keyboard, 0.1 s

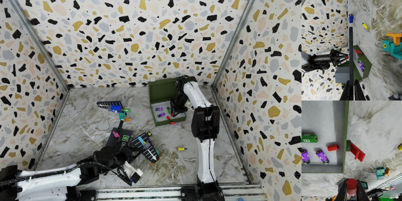R 138 760 529, -27 95 -15, 34 -5 -94, 15. L -51 712 284, 81 32 48, -34 94 -7, 5. Camera 884, 0 77 64, 100 0 0

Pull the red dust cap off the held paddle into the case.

R> d7 f9 w6 k1 e2 x15 L> x5
